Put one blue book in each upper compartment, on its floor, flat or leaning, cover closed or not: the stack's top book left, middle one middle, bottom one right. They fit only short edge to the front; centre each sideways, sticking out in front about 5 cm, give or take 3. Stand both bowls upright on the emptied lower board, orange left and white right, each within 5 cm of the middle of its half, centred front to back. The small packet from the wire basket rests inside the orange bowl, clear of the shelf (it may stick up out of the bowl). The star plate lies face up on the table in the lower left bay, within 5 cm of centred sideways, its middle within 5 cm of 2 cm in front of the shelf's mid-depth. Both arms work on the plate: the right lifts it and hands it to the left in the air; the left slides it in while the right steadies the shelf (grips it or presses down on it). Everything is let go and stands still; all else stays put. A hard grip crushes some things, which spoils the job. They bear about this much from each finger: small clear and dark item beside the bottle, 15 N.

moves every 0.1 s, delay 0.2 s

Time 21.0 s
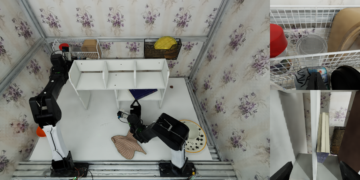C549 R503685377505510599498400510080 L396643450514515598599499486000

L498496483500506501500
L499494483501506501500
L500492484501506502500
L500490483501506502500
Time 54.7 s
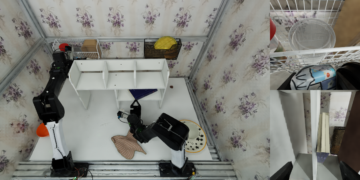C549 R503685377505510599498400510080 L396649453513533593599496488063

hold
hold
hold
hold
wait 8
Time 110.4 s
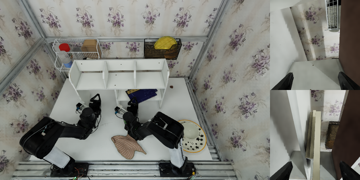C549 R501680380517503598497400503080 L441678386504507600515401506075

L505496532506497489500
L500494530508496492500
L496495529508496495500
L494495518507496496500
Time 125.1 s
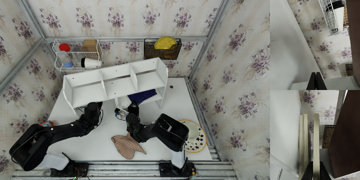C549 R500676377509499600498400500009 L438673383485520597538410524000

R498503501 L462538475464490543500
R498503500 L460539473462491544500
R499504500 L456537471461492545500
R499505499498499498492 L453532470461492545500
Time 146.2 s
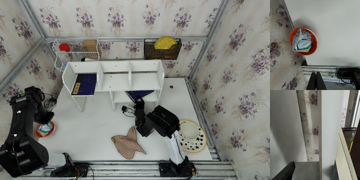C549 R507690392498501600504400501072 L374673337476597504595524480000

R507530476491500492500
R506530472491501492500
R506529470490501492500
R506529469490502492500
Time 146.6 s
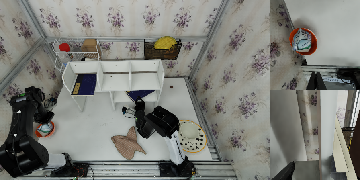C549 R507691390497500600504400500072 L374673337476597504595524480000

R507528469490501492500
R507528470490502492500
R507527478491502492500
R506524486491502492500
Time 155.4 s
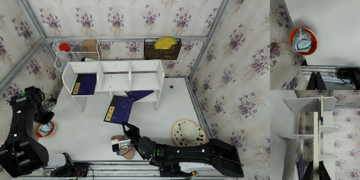C549 R485660330438503578497400501008 L374673337476597504595524480000

R485474510505487499492
R486478512504488499492
R488482516503489499492
R489485519502489499492
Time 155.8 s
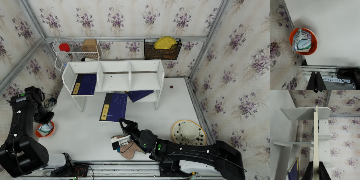C549 R481653333429501570498400498008 L374673337476597504595524480000

R490490523502490499492
R490492525501490498492
R491494530500491499492
R492493535500491500492
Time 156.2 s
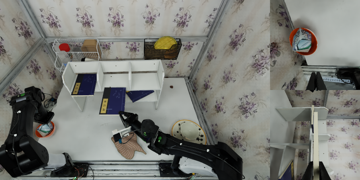C549 R481649341425500566498400498008 L374673337476597504595524480000

R492493528500492501492
R492495529500494502492
R492494531501495503492
R492492526502496504492
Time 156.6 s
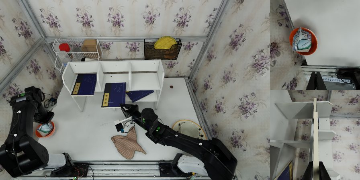C549 R482650353424504564496400501008 L374673337476597504595524480000

R495494532503498503492
R495498531502499502492
R496497528502499502492
R497499526
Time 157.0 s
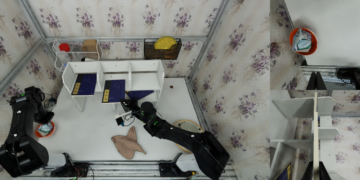C549 R481651362423504563497400502008 L374673337476597504595524480000

R497500524
R496501525
R496500519
R497500515
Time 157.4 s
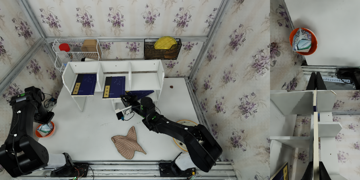C549 R480652369423503564498400502008 L374673337476597504595524480000

R497501514
R497501515
R498502516500500500492
R498502515
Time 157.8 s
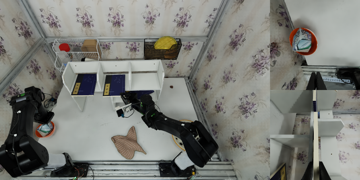C549 R480652373423502563498400501008 L374673337476597504595524480000

R498503515
R499503515
R499503512
R499503509
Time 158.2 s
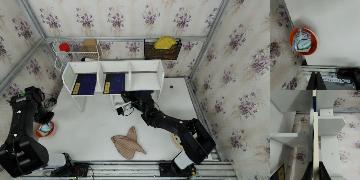C549 R480652376423502564498400501008 L374673337476597504595524480000

R499503507
R498503507
R498503507
R499503506
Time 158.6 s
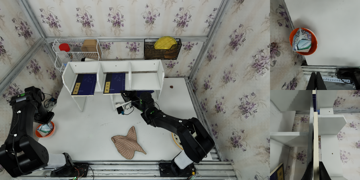C549 R480652377423502564499400501008 L374673337476597504595524480000

R500503503
R500502501
R500502501
R500502500
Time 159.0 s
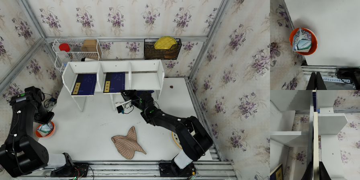C549 R480652379423502563499400501008 L374673337476597504595524480000

R500502500
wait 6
R500502500500500499540
R500502500500500499540
R500502500500500499540
R500502500500500499515
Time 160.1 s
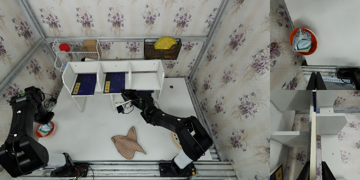C549 R480652379423502563499400501033 L374673337476597504595524480000

R500502500500500499509
hold
hold
hold
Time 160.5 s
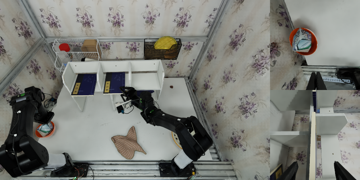C549 R480652379423502563499400501061 L374673337476597504595524480000

hold
R511503491
R523504481
R531505474
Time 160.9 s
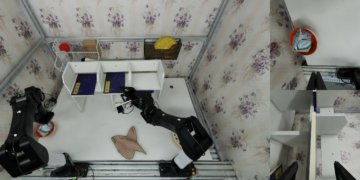C549 R480652379423502563498400501061 L374673337476597504595524480000

R536501471500502500500
R537499472501504501500
R534503475500505500500
R527514483499511499500
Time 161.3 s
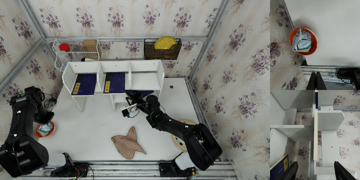C549 R489653372424502565498400501061 L374673337476597504595524480000

R521522491498517499500
R517533498497523499500
R516535502498526499500
R517532508500529501500
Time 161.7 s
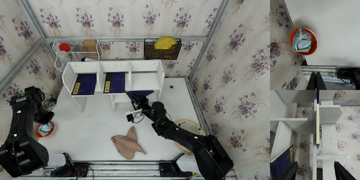C549 R497656367431503572497400502061 L374673337476597504595524480000

R519533512500531501500
R519533513500531502500
R520531513501531503500
R522527514502532505500
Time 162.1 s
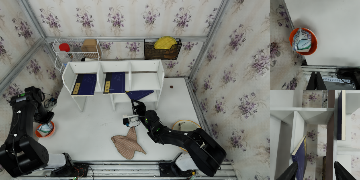C549 R497668367446508584493400505061 L374673337476597504595524480000

R523525514502533505500
R519519516502532506500
R513511519503530507500
R508501527504522508500
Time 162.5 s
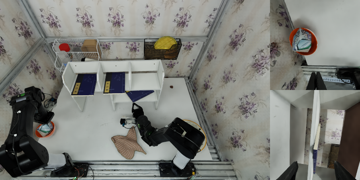C549 R500684372474513596489401510061 L374673337476597504595524480000

R507498529503514507500
R505496528502507506500
R506496520502505505500
R503501516501502503500
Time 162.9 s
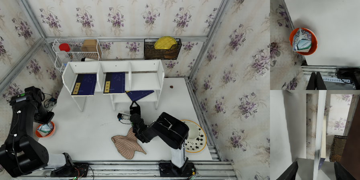C549 R500687380492510599493401510061 L374673337476597504595524480000

R500505512
R500504513
R500502512501500503500
R499501510
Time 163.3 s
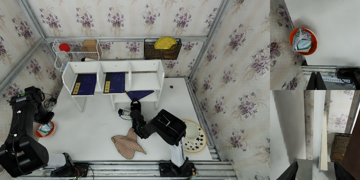C549 R502688386496510599494401509061 L374673337476597504595524480000

R499501508
R499502508
R500501508501500502500
R499500507
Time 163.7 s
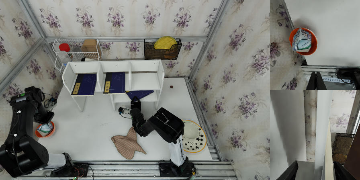C549 R502689389497510599495401509061 L374673337476597504595524480000

R500500504
R499499501
hold
hold
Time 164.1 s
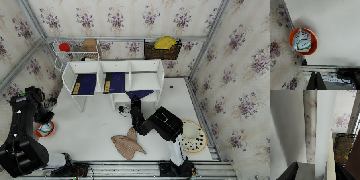C549 R502689391497509600496401509061 L374673337476597504595524480000

R500515500
R500530500
R500540499
R501530499
R503530497495500496500
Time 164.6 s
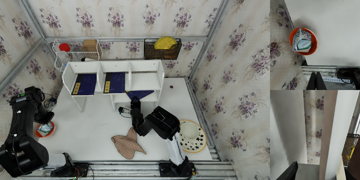C549 R501691392497506600499400506062 L374673337476597504595524480000

R504530496492500494500
R504531496491500493500
R504531489491500492500
R504531482490500492500
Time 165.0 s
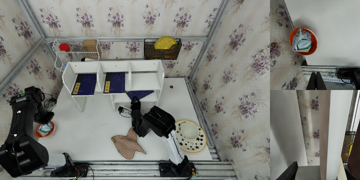C549 R501691392497500600504400500062 L374673337476597504595524480000

R505530475490500492500
R507530471490500492500
R506529468490501492500
R506529468490501492500
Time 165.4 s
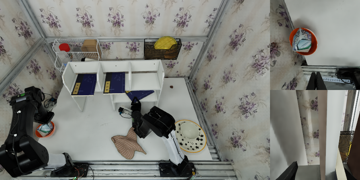C549 R501691390496499600505400499062 L374673337476597504595524480000

R506529469490502492500
R506528469491502492500
R506528476491502491500
R506528482491501491500
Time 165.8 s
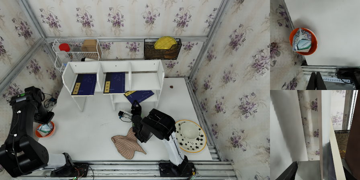C549 R501692384495499600505400500063 L374673337476597504595524480000

R506504492491501490500
R506481497491501491500
R503479497493507492500
R499481495498512495500
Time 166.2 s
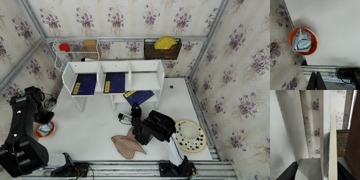C549 R501692380495502600503400502062 L374673337476597504595524480000

R497492495500513497500
R496497494500511497500
R499497496501509498500
R499494497502508499500
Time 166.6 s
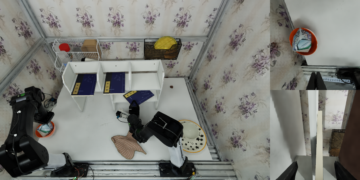C549 R499686379502505600498400505062 L374673337476597504595524480000

R496492496502507500500
R496492496502506500500
R498493497502504500500
R501495498501503500500
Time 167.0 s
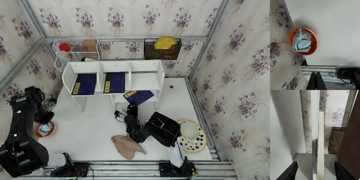C549 R498686379508504600497400504062 L374673337476597504595524480000

R502495498
R501494498
R501494498
R501494498
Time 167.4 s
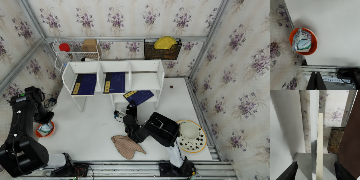C549 R498686379509504599497400504062 L374673337476597504595524480000

R500494498
R499494499
R499495499
R499495500
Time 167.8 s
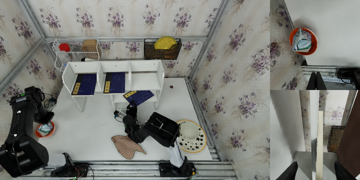C549 R498686378511504599496400504062 L374673337476597504595524480000

R500495500
R500496500
R500496500
hold
hold
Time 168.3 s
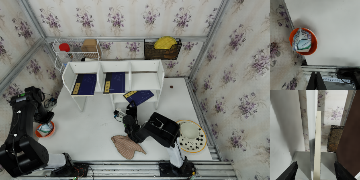C549 R498685378511503599497400504062 L374673337476597504595524480000

hold
hold
R499500497500498500460
R499500493500496500460
R499500493500496500460
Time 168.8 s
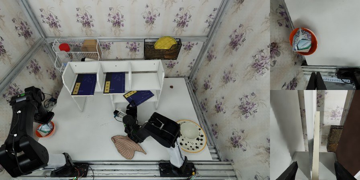C549 R498685378511503599497400503062 L374673337476597504595524480000

R499502495500496499477
R499503497500497500490
R499504498500498499492
R499503498500498500492
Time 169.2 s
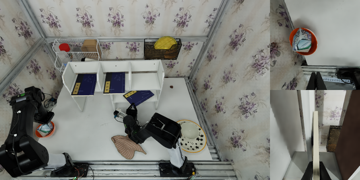C549 R498684377510503599498400503009 L374673337476597504595524480000

R499503498500498499492
R499503498
R499503498
R499503499
R499503499
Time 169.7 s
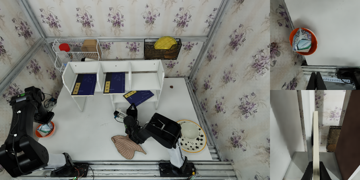C549 R498684377509502600498400503009 L374673337476597504595524480000

R499498498501499499492
R499493496502499500492
R499490494
R500487492
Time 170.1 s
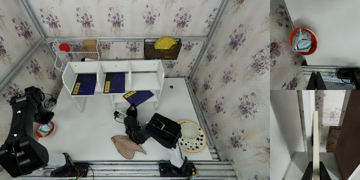C549 R498684376508502600497400502009 L374673337476597504595524480000

R501488494
R503489497
R504491501502502502492
R504492501502502501492
